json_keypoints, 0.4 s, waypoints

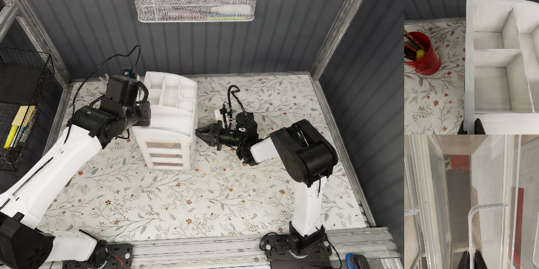R 378 -13 104, 33 93 -17, -6 -16 -99, 3. L 374 161 256, 71 -8 -69, -11 -99 0, 9. Camera -94 -2 851, 53 -3 -85, -5 -100 0
{"right": {"points": [339.1, -124.7, 124.1, 378.9, -11.3, 114.9, 377.6, -15.0, 92.3]}, "left": {"points": [288.3, 170.1, 339.8, 372.5, 146.3, 256.5, 375.6, 174.9, 256.4]}}

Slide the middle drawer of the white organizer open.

{"right": {"points": [332.1, -167.1, 125.0, 368.7, -53.0, 112.6, 367.3, -56.5, 93.0]}, "left": {"points": [288.8, 170.0, 341.1, 374.9, 150.6, 259.3, 377.1, 170.4, 259.3]}}
